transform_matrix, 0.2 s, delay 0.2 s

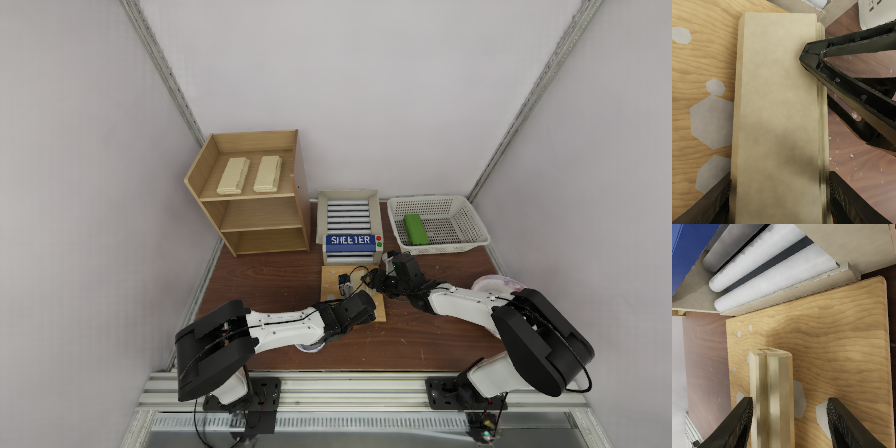R 313 -70 53, 44 58 -69, -8 -74 -67, 52. L 225 -33 50, 50 -40 -77, 1 -88 47, 70. Camera -42 39 795, 64 1 -77, 0 -100 -1
right matrix: 0.897 -0.076 0.436 0.313 -0.345 -0.736 0.583 -0.070 0.277 -0.673 -0.686 0.053; gripper: 0.052
left matrix: 0.866 0.013 0.500 0.225 0.244 -0.884 -0.398 -0.033 0.437 0.467 -0.769 0.050; gripper: 0.070

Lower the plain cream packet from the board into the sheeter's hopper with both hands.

right matrix: 0.880 -0.067 0.470 0.323 -0.371 -0.715 0.593 -0.057 0.296 -0.696 -0.655 0.055
left matrix: 0.865 0.014 0.502 0.225 0.245 -0.885 -0.396 -0.033 0.439 0.466 -0.768 0.050; gripper: 0.063
